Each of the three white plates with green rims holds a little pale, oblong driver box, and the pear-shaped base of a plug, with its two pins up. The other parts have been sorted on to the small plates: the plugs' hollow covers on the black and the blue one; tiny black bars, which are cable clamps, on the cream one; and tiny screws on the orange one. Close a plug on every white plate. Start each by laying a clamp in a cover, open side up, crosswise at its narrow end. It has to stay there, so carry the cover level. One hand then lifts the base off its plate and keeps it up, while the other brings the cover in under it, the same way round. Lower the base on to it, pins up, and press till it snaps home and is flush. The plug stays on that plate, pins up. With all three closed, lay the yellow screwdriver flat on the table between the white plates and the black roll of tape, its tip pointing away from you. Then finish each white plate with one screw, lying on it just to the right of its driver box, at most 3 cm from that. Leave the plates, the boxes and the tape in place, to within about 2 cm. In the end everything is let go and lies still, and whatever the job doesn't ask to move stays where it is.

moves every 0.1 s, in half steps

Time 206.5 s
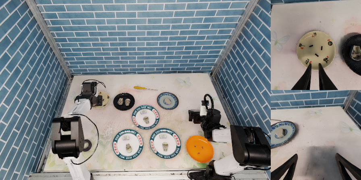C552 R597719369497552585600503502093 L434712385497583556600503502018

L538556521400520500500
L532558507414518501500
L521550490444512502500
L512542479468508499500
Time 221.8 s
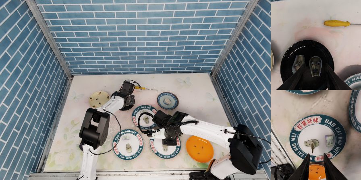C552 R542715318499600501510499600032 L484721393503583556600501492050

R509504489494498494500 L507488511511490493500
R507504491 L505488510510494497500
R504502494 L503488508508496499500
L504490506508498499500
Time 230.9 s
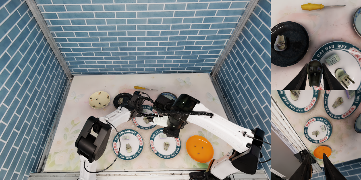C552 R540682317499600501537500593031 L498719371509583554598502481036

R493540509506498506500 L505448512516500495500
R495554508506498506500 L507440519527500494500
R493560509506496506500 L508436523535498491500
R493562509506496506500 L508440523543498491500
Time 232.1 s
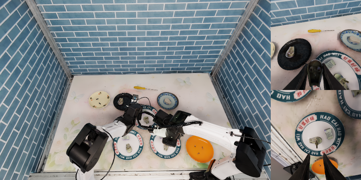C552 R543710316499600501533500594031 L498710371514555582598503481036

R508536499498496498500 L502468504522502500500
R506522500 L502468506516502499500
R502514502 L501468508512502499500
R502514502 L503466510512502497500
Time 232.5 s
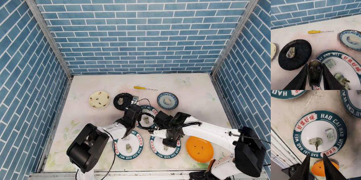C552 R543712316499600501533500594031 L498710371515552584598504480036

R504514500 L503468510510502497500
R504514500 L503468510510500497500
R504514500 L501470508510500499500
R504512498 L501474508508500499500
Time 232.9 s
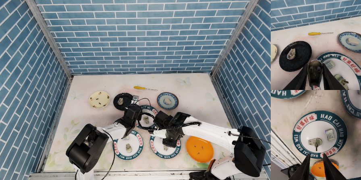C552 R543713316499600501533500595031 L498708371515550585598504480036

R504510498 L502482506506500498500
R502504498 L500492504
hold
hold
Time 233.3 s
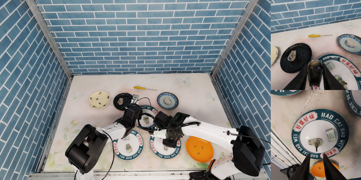C552 R544714316500600500532500595031 L499706372516548587598504480036

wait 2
R496506504502500502500 L499514492490502503500
R491512507504500504500 L495528486479502506500
R489528509504502504500 L496532480465504509500
R489538509504502504500 L498528478457504507500
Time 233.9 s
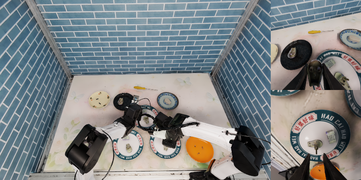C552 R543717316499600501532500595031 L498709370514555582597507479036

R491544507 L502516480454504502500
R494542506 L498514480450500500500
R494532506502502502500 L493512483452498500500
R496524506 L495512486456498498500
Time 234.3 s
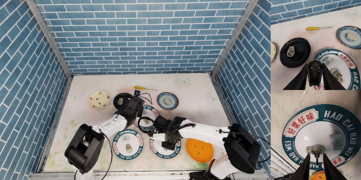C552 R543723316500600500532500595031 L500705371515567573597503477036

R498516504500502500500 L497516492466496497500
R502512500 L498520498474496496500
R500506500 L496532496480496498500
L496540496482498499500
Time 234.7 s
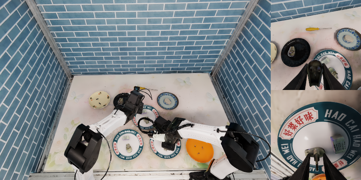C552 R544725316500600500532500595031 L500701372516570569598500478036

L496542494484498501500
L498540496484498501500
L498536496486498501500
L498534498488498499500
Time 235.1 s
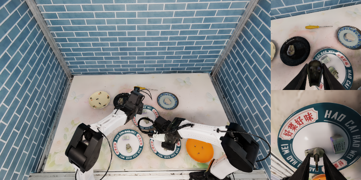C552 R543725316500600500532500595031 L500704372515573567598500478036

L498528496490498499500
L498518498492498499500
L500506498
hold
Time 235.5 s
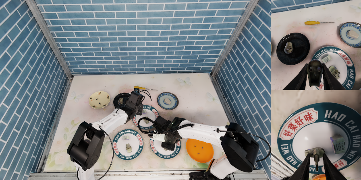C552 R543725316500600500532500595031 L499707371515576564598499479036

hold
hold
hold
R500500500500500500469
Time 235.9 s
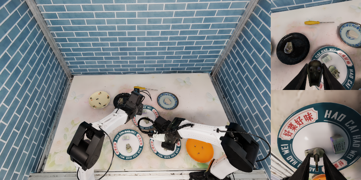C552 R543725316500600500532500595022 L499707371515576563598498479036

R500500500500500500469
R500500500500500500487
R500500500500500500489
R500500500500500500489
R500500500500500500489
R506494496498500498490
R511490491496500496490
R517470485495500492490
R524450480491500489490
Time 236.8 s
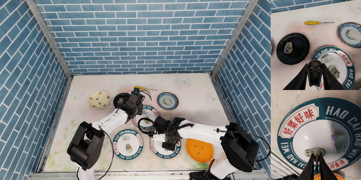C552 R545725315502600498532501595012 L499707371515576564598498479036

R526412480491504489490
R523382484495506492490
R525348484497514492490 L502500496502502500500
R532330480495522490490 L507498493
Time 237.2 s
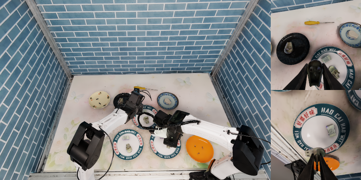C552 R545708315504600496536502593012 L499707371515576564598498479036

R525320488498530494490 L516500479502504500500
R518318495502534498490 L525500466504508500500
R514326501515536515490 L532504448504510500500
R510338505526534530490 L542502431504514500500
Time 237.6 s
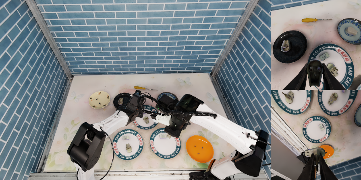C552 R542680318496600503550499587012 L502709367516577562597499476036

R516380499524528530490 L550494422506516498500
R516404497524522530490 L555488418506514496500
R514440497517514519490 L555492414506514496500
R508466501509508511490 L553498414506514496500
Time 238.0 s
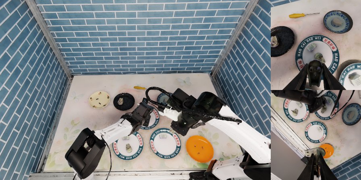C552 R544667317484598513559499581012 L512710354523576560594499466036

R504480502506506504490 L549504412506514496500
R502484504506504504490 L547504413504512496500
R502484504506502504490 L549502414504512496500
R502484504506502504490 L551500416504512496500
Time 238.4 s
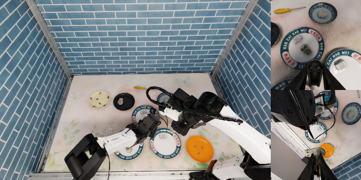C552 R544667317484598513560499580012 L521712340528576558590499456036

R502484504506500504490 L549504416504512496500
R502488502 L545506413504512496500
R502492500 L543508413504512496500
R502494500 L543508413504512496500
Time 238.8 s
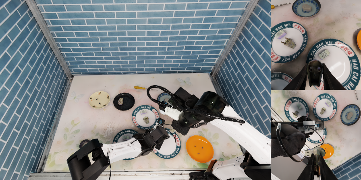C552 R544665318483597514560499580012 L530715326534576555585499447036

R502496500 L544508425502512498500
L541510435500510498500
L538516457498508502500
L540522471496506504500
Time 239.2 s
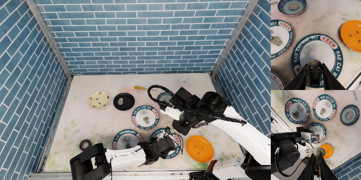C552 R544665318482597515560499580012 L538715316539576552581498441036

L539526491496504504500
L532530501496504506500
L522532506494502506500
L519532510494502506500
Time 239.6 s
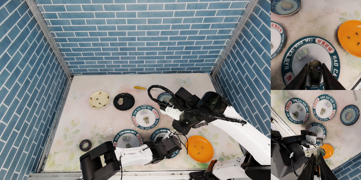C552 R544665318482597515560499580012 L544718317539577550580498440036

L512528505496502506500
L506526504
L498526502
L496522500
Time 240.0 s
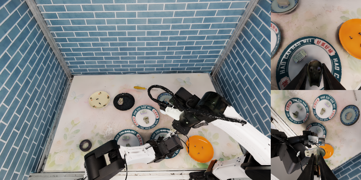C552 R544665318482597515560499580012 L545721318538578549580498441036

L498518498
L498514496
L498514496
L498514496
L498514496
L498514496
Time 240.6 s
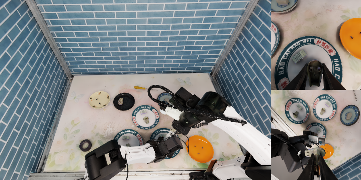C552 R544665318482597515560499580012 L546721318538578549580498440036

L496512498
L496508498
L496506498
L494506498
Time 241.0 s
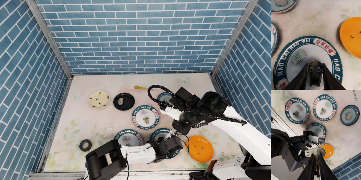C552 R544665318482597515560499580012 L546722318538578549580498440036

L494506498
L494504498
hold
hold
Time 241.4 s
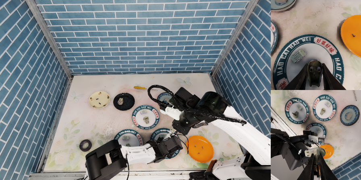C552 R544665318482597515560499580012 L545723318538579548580499440036

hold
L502500500
L502502502
L502508502
L502512502
L502514500
L498516500
L500510500
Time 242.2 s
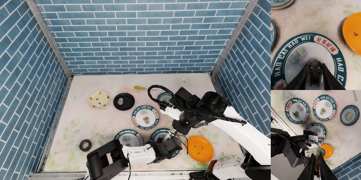C552 R544665318482597515560499580012 L545725317537579548580499440036

L502504500
L504500502500500498514
L504500502500500498514
L502500500500500500509
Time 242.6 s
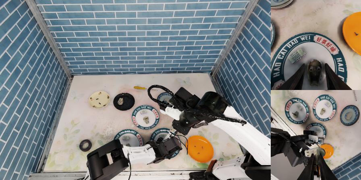C552 R544665318482597515560499580012 L545725318538579548580499440049

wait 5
L498496500
L496494500498500502500
L491482493500498504500
L485470489
L470456472
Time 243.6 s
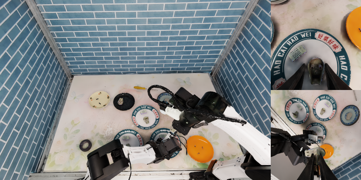C552 R544665318482597515560499580012 L543727317535581547580500440049

L459438457502496500500
L431432462498488500500
L414440471496482504500
L389458513487466507494
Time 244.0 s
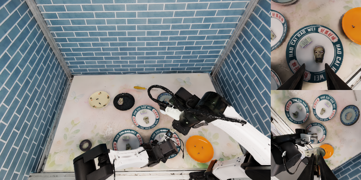C552 R544665318482597515560499580012 L535718311533582546581500442048

L372474546483454509494
R491516507502502500490 L359482579479442508500
R483532513504502502490 L357488585475440506500
R477576514500502498490 L363488581474442502500
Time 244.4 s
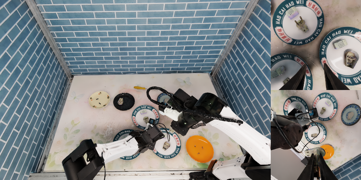C552 R544668318483597514560499580012 L516718324517587546593501464044

R473608514496502498490 L373480580474444498500
R475640510493504493490 L383474585476444494500
R473654510491504491490 L385476583476444494500
R475650508491504491490 L383490581474444496500
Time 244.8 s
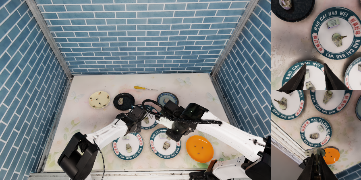C552 R544693318492599507561499579012 L492715343503592539600497500044

R473648508491504491490 L380500575470444496500
R480624504494504494490 L380502571468444493500
R486602499496502496490 L382498571471444492500
R492566495498502498490 L384496569469444489500
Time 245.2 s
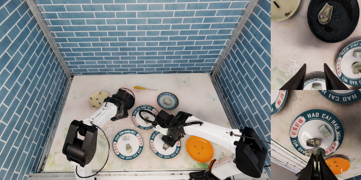C552 R544713317499600501562500578012 L471715359495596527595496532044

R499544490496500496490 L386498565469444489500
R499524492 L387500559467444487500
R499514492 L387500553465442485500
R499510490 L393502554469444483500
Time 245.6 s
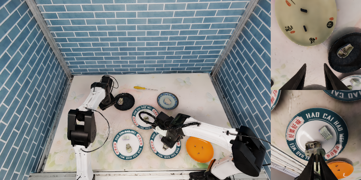C552 R544716317498600502562500578012 L451716377495599516581494559044

R501510490496500496490 L399506554473446484500
R501510488494500496490 L422514546483456487500
R503510488494500496490 L445522538489464489500
R503508490496500496490 L477524510491478491500
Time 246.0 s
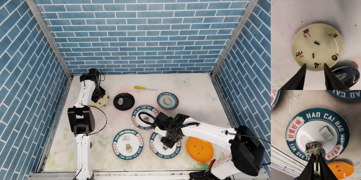C552 R544717317499600501562500578012 L436718390498599514566491575044

R503504492 L496518500494488496500
R500502496 L507510485492494497500
L509504485494496498500
L509500487494496498500
